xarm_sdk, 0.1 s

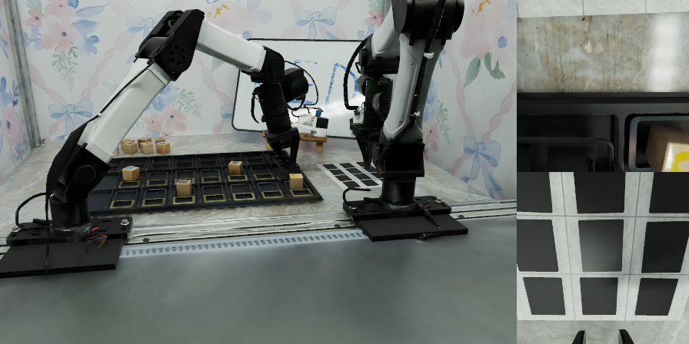R 186 -330 55, 0 0 -100, 8 -100 0, 22. L 239 -143 43, -7 -27 -96, -100 0 7, 12. Camera -756 90 373, 93 -15 -32, -16 -99 0
right.set_servo_cartesian([186.3, -330.5, 55.0, -180.0, -0.1, 4.5])
right.set_gripper_position(205)
left.set_servo_cartesian([238.5, -143.3, 43.1, 175.8, -15.7, -88.6])
left.set_gripper_position(112)

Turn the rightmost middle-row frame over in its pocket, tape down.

right.set_gripper_position(215)
left.set_servo_cartesian([238.4, -144.6, 38.6, 175.9, -15.9, -88.5])
left.set_gripper_position(0)
